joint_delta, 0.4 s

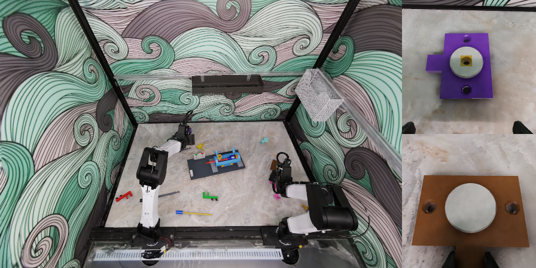R joints -4 86 19 19 16 18, 307 -375 14, 63 -33 -70, -47 -88 -1, 26. L joints -16 125 85 -7 -13 -13, 549 186 59, 71 3 -71, 5 -100 0, 92. Camera -114 61 905, 64 1 -77, -1 -100 -2

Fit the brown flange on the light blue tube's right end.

R506390558315507478474 L500500500500500500499
